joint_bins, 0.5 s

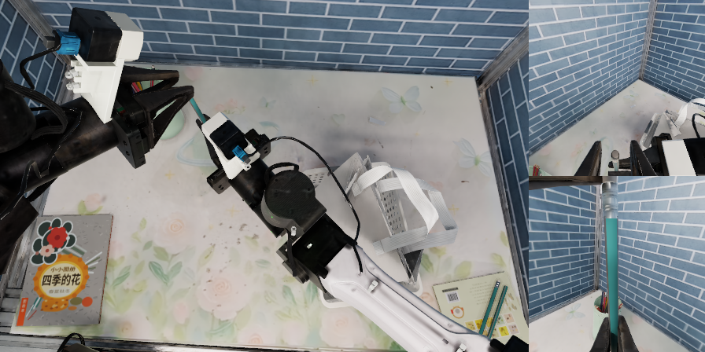R joints 48 101 74 32 3 -7, 386 96 349, 72 69 8, 68 -72 12, 6. L joints -16 83 101 -35 28 7, 372 111 464, 68 -69 -25, -71 -70 0, 25. Camera 147 -1 796, 34 1 -94, 6 -100 1

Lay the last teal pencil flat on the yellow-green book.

124 108 109 123 126 127 0 130 113 133 104 104 121 72
